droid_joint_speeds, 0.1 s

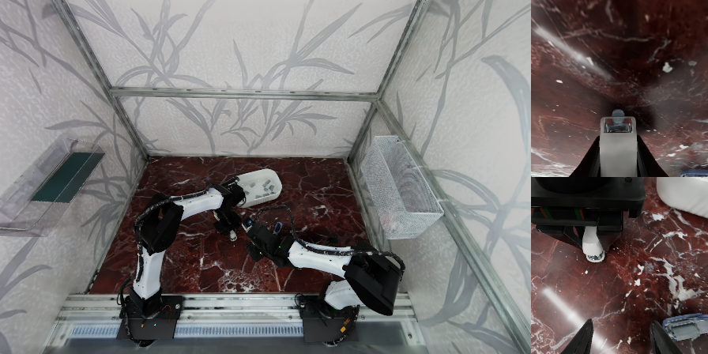R joints 56 79 37 -10 10 12, 211 -41 73, 47 39 -79, 64 -76 0, 50. L joints -37 120 83 -58 12 -77, 267 56 21, -20 -12 -97, 64 -77 -4, 28. Camera -130 -64 901, 63 -2 -78, -1 -100 3

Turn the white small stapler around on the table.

[0.00, 0.00, 0.00, -0.01, -0.01, 0.00, 0.46, -0.02, 0.04, -0.07, 0.12, -0.03, 0.01, 0.75]
